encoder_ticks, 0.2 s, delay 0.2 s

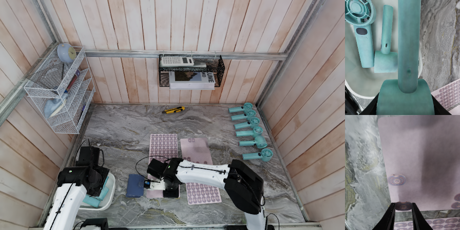R joints 63 115 81 -53 2 -26, 178 30 35, 4 3 -100, 100 -4 4, 28. L joints 2 54 46 -66 -4 -72, 187 324 135, 29 9 -95, 93 -28 25, 52. Camera -93 48 896, 64 -3 -76, -2 -100 3
2764,3360,2967,1444,2066,1754,28,2067,2660,2576,1301,1997,1231,52

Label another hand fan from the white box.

2697,3255,2944,1435,2019,1787,25,1864,2590,2504,1454,1888,1236,11
